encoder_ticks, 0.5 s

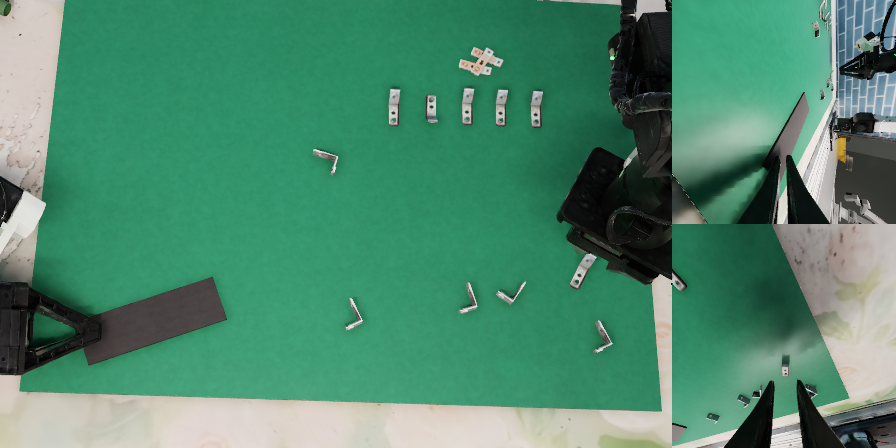R joints 4 89 55 -56 0 36, 251 -288 49, -1 0 -100, -53 -85 0, 23. L joints -9 88 19 3 55 -15, 197 132 19, 8 -85 -52, -18 -52 83, 6. Camera 1 -3 854, 32 -8 -94, -4 -100 7
2098,3063,2669,1416,2051,2458,23,1946,3051,2266,2084,2679,1881,6

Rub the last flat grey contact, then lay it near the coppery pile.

2099,3096,2626,1492,2051,2447,23,1944,3053,2264,2070,2673,1881,7
